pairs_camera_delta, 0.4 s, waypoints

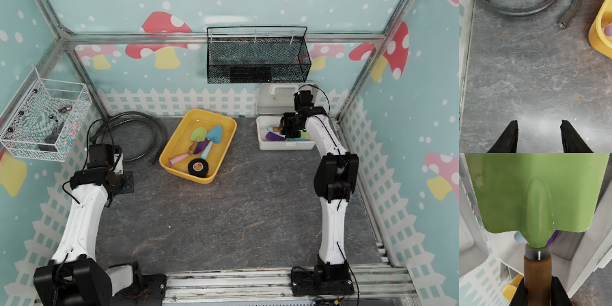R 225 -100 1079, -26 11 96, 7 99 -10, 22. L -356 107 852, -11 18 98, 99 -11 13, 43. Camera 940, 3 -57 -82

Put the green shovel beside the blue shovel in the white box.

R: position x=-11 y=-15 z=+62 rotation rx=+4.9 ry=+1.2 rz=+5.5 grip=-22 | L: position x=+0 y=+0 z=+0 rotation rx=+0.0 ry=+0.1 rz=-0.1 grip=+1
